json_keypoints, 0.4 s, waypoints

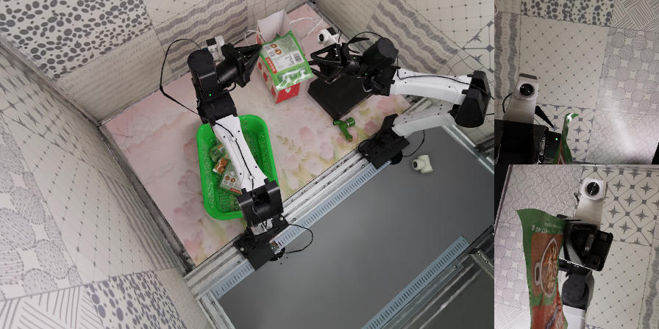R 288 -66 389, 49 83 25, 17 19 -97, 39. L 373 66 445, 10 -99 1, 15 3 99, 2. Camera -15 389 1033, 24 -19 -95, -59 -81 1
{"right": {"points": [228.9, -165.6, 359.1, 283.2, -71.3, 417.6, 293.0, -60.0, 360.2]}, "left": {"points": [360.3, 185.4, 444.3, 374.5, 66.3, 456.2, 371.1, 65.7, 434.6]}}

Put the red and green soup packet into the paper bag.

{"right": {"points": [225.2, -168.2, 375.3, 272.9, -77.2, 444.1, 288.4, -62.7, 387.9]}, "left": {"points": [360.8, 185.2, 443.7, 374.8, 66.1, 454.7, 371.7, 65.6, 434.9]}}
